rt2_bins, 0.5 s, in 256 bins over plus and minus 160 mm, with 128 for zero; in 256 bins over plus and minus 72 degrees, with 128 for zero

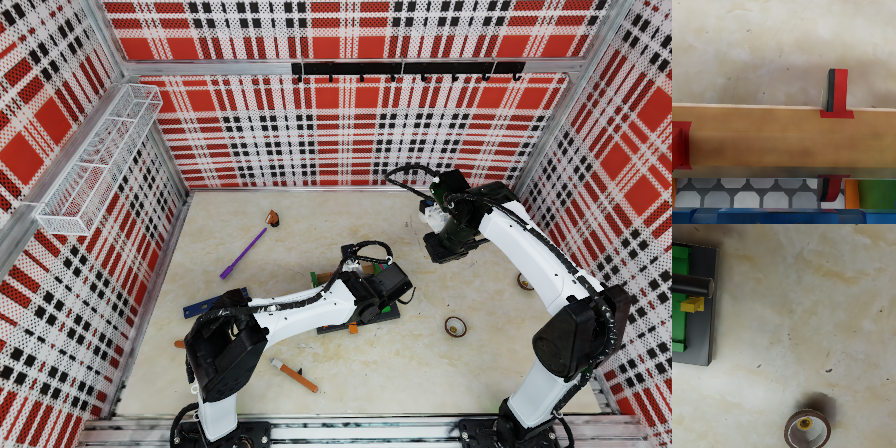R 338 -181 204, 18 6 -98, 34 -94 0, 14. L 302 20 123, 65 9 -75, 21 -98 7, 12. Camera -121 64 886, 64 -1 -77, -1 -100 0

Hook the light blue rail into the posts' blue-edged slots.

0 128 128 128 128 128 128 216 128 128 131 128 128 129 179
